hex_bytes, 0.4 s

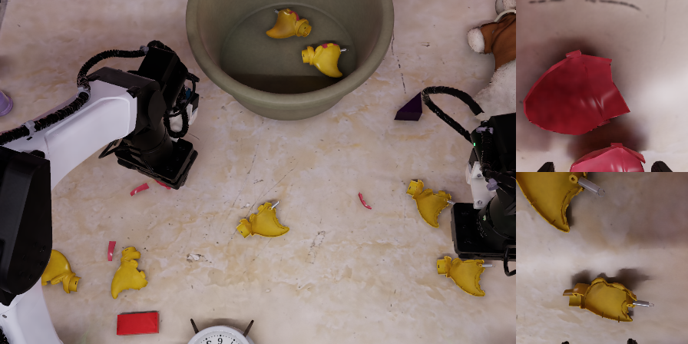R 272 761 202, 0 100 -1, 100 0 -5, 35. L -185 824 350, -1 100 0, 91 0 -42, 59. Camera 850, -4 92 39, 100 4 0

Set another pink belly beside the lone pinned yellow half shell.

8008008008008008009D37FD8007F47FE80D802606
